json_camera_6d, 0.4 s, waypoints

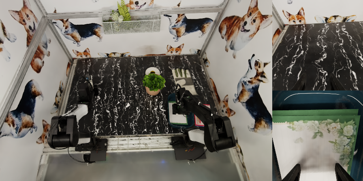R 294 147 1008, 5 36 93, 100 4 -7, 58. L -305 -39 1025, -5 -54 84, 100 -2 5, 40. Camera 983, -3 -52 -86
{"right": {"position": [0.294, 0.147, 1.008], "rotation": [0.059, -0.932, 0.356, 0.997, 0.035, -0.072], "gripper": 0.058}, "left": {"position": [-0.305, -0.039, 1.025], "rotation": [0.012, -0.839, -0.544, 0.999, -0.019, 0.051], "gripper": 0.040}}

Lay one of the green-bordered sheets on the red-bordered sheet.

{"right": {"position": [0.297, 0.167, 1.012], "rotation": [0.059, -0.913, 0.404, 0.996, 0.028, -0.082], "gripper": 0.052}, "left": {"position": [-0.305, -0.038, 1.025], "rotation": [0.012, -0.839, -0.544, 0.999, -0.019, 0.051], "gripper": 0.040}}
